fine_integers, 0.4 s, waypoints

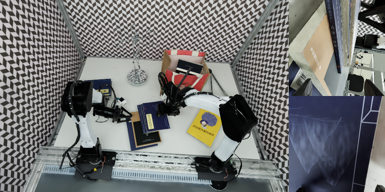R 251 -41 53, 4 32 -95, 26 -92 -30, 69. L 218 155 53, -7 -96 -26, -1 -26 96, 52. Camera -170 45 867, 55 3 -83, 6 -100 0
25143,-4083,5338,-27991,-3674,-1168,6939,21808,15496,5326,18378,-555,-607,5224

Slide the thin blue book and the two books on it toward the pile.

25509,-3674,5747,-27919,-3688,-1320,6942,22104,15518,5325,18339,-716,-420,5242
